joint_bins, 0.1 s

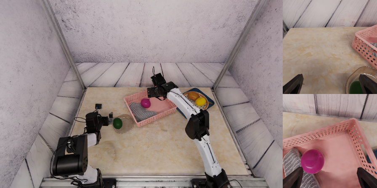R joints 30 140 139 -53 11 18, 547 -33 166, 61 11 -79, 14 -99 -3, 92. L joints 6 88 27 37 12 2, 404 317 114, 91 -10 -39, -9 -99 5, 95. Camera -130 72 907, 67 0 -74, 0 -100 0

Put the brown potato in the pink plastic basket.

117 127 127 127 122 107 245 128 128 128 128 128 128 253
